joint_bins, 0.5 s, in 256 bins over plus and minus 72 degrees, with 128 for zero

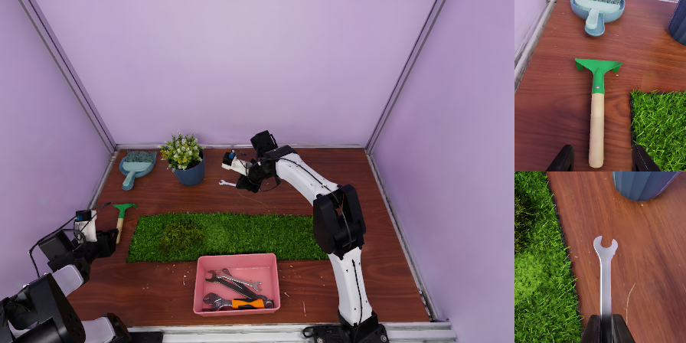R joints 25 126 110 -44 -26 -38, 451 -5 128, 19 58 -80, 95 -32 -1, 8. L joints 36 76 21 15 31 16, 304 419 78, 84 -3 -54, 3 -99 10, 46. Camera -108 -41 859, 64 -3 -76, -3 -100 1

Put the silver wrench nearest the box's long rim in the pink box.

133 111 113 125 128 126 0 128 128 128 128 128 128 127
